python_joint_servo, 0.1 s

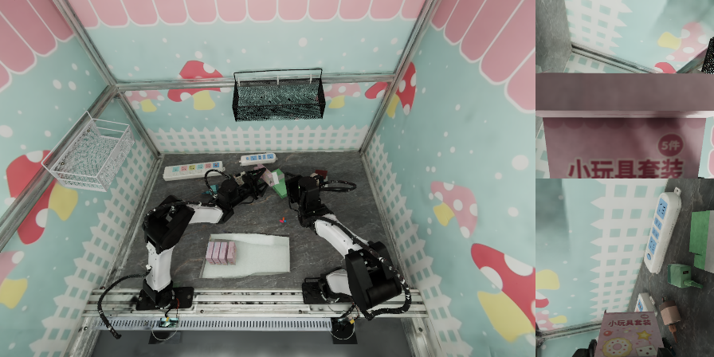R joints 18 73 37 18 -2 87, 385 -173 199, 89 32 -31, -28 -15 -95, 36. L joints -39 119 62 57 12 -108, 422 -80 167, 63 -77 -1, 26 19 95, 65. Camera -152 -93 922, 60 0 -80, -3 -100 -2
right.servo_j([0.315, 1.269, 0.651, 0.306, -0.030, 1.521])
right.gripper.move(0.036)
left.servo_j([-0.687, 2.084, 1.075, 0.998, 0.211, -1.893])
left.gripper.move(0.065)

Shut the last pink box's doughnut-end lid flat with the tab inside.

right.servo_j([0.237, 1.339, 0.688, 0.307, -0.311, 1.453])
left.gripper.move(0.060)
